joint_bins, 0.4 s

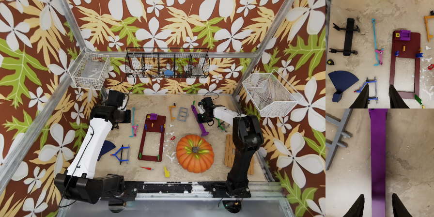R joints 12 115 78 -33 0 1, 438 -214 46, 32 7 -94, 18 -98 -1, 41. L joints -8 74 81 -66 -4 -7, 309 273 270, 52 0 -86, 0 -100 0, 30. Camera -118 66 881, 63 0 -78, 0 -100 0

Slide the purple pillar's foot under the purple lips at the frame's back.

128 130 128 131 128 128 114 128 128 128 128 128 128 83
